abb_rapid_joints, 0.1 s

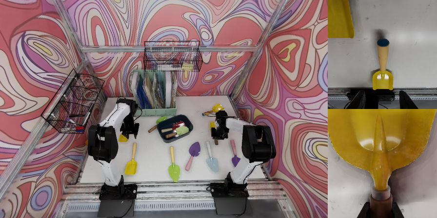R joints -1 102 59 -41 2 8, 320 -316 17, 10 -3 -99, -17 -98 1, 21. L joints -10 106 89 -88 2 -8, 277 249 128, -26 1 -96, -2 -100 0, 40. Camera -127 55 880, 64 -1 -77, -2 -100 0
T_ROB_R: MoveAbsJ [-0.6,102.2,58.8,-40.7,1.7,8.5], vmax, fine, tool0;
T_ROB_R: g_MoveTo 20.6;
T_ROB_L: MoveAbsJ [-10.3,106.5,88.9,-87.7,2.2,-8.2], vmax, fine, tool0;
T_ROB_L: g_MoveTo 40.1;

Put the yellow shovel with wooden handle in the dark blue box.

T_ROB_R: MoveAbsJ [-0.6,102.0,59.1,-41.3,1.7,8.5], vmax, fine, tool0;
T_ROB_R: g_MoveTo 0.0;
T_ROB_L: g_MoveTo 39.7;
